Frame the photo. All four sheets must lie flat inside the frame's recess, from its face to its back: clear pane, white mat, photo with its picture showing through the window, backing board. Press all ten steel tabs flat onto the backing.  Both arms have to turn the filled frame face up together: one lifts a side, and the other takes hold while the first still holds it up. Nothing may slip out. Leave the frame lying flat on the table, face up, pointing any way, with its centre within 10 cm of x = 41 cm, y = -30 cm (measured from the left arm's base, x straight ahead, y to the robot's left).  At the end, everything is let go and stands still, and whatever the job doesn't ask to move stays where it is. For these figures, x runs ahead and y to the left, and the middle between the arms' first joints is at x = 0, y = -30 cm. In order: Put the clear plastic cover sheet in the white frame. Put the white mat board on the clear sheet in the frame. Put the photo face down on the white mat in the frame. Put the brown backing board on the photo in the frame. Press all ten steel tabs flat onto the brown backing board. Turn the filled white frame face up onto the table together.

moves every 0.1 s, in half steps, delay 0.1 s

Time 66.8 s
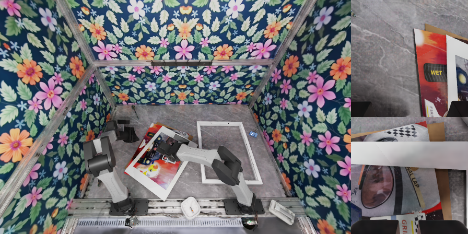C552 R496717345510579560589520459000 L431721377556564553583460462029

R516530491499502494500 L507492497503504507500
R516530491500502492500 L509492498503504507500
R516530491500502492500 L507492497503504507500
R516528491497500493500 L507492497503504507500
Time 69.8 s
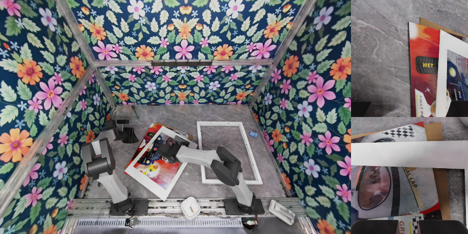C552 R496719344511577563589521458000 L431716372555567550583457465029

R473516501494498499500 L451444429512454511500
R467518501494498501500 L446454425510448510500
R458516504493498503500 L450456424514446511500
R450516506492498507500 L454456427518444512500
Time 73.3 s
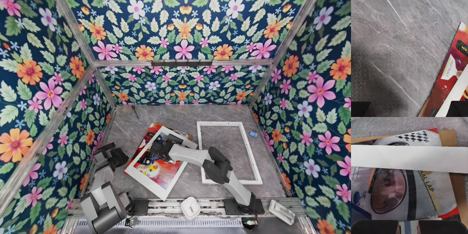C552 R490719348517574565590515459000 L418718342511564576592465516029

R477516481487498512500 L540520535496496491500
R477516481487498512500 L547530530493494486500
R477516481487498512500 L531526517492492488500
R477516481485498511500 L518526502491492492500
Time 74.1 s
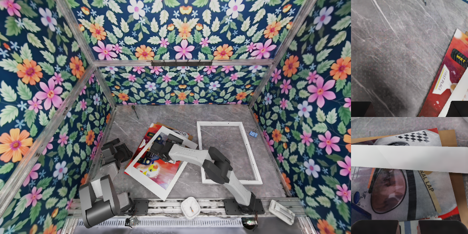C552 R490719348517574565590515459000 L423719350511562578591463517029

R477516481485498511500 L511518488493500494500
R477516481487498512500 L513520488493500494500
R477516481487498512500 L511518488495500497500
R477516481485498511500 L508514489
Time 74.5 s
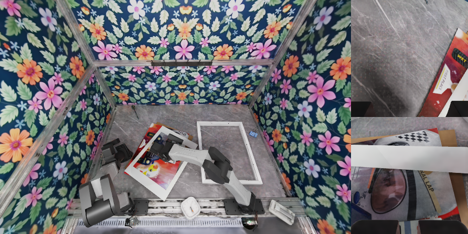C552 R490719348517574565590515459000 L423720350511563577591462518029

R477516481485498511500 L506512489
R477516481487498512500 L504508493
R477516481487498512500 L503506496
R477516481487498512500
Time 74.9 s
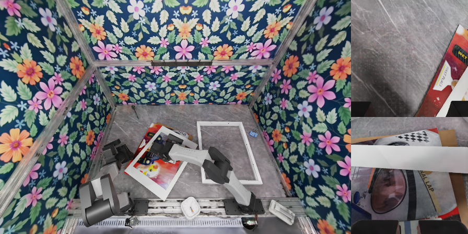C552 R490719348517574565590515459000 L424721349511564576591462519029

R477516481485498511500
R477516481485498511500
R477516481487498512500
R477516481487498512500
R481518484485498511500 L512500502
R482518488485498511500 L522500504
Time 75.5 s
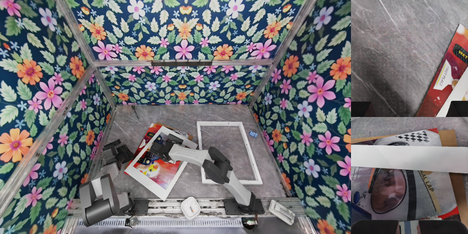C552 R490719348517574565590515459000 L424722348511564576591462519029

R482518488485498511500 L525498505501500496500
R480518486485498511500 L522496504
R479518483485498511500 L518492504503498486500
R480518486485498511500 L518488504504502478500
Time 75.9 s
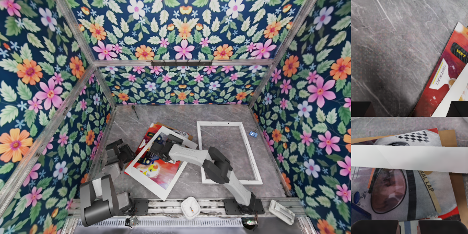C552 R490719348517574565590515459000 L427722349510565576591462520029

R480516486485498511500 L518480500506504473500
R480514488485498511500 L519472496509506467500
R482510488485498511500 L522460492510508463500
R484506490485498511500 L523452486510510459500
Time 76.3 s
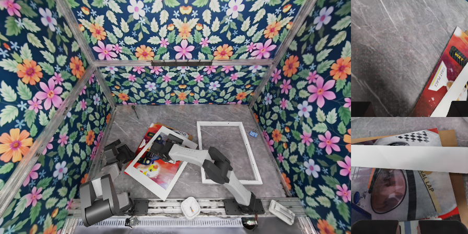C552 R490719348517574565590515459000 L426721349514563577587455522029

R485502493485498511500 L527434487516510454500
R487496493487498514500 L530416492518512451500
R491492494487498514500 L535404497522514443500
R496486497487498512500 L526398503526510442500
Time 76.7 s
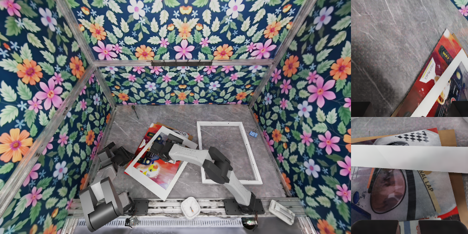C552 R491719348517574565590515459000 L429717344526558577575437521030

R495484497487498512500 L520406510526508444500
R495482497489498512500 L523418509524506444500
R495480497490498510500 L524434511521506447490
R495480495490498510500 L528454502513506446490
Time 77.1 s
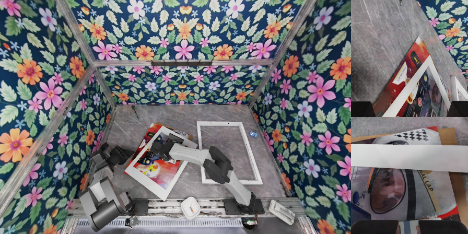C552 R491719348516576563590515459000 L431706346540539583557418511025

R495478497492498511500 L532474492505506446492
R493476496492498511500 L529482490501504447500
R495476497492498509500 L519486490496502460500
R495476497492498511500 L511490488492502470500
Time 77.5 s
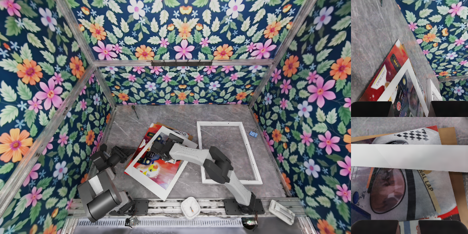C552 R491719348516576563590515459000 L435703348548523585539408503012

R492476498492498511500 L496490489495502483495
R492476498492498511500 L484490490500502492495
R492476498492498511500 L485490493501500496490
R492476498494498511500 L488486500506502501493
